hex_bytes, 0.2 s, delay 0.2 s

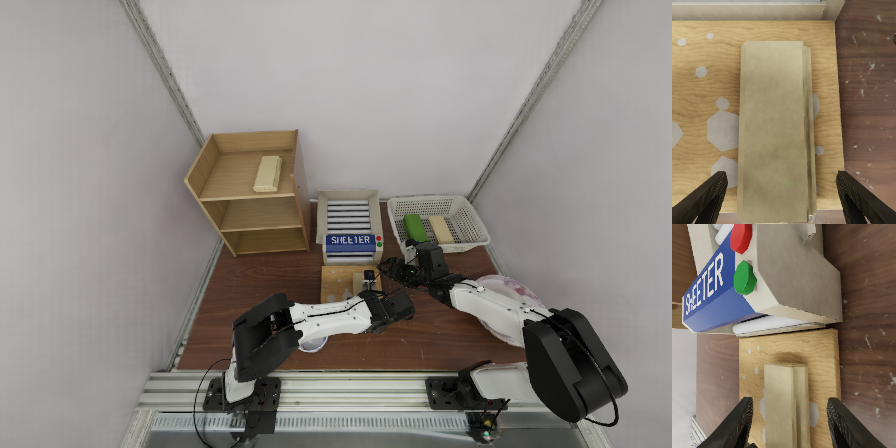R 161 699 377, -58 64 50, 72 69 -4, 52. L 91 738 272, 1 85 53, 100 0 -2, 87. Camera 795, -1 77 64, 100 1 0

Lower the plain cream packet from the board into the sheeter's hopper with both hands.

8008008008008008006D77FD7FD80380080080008E
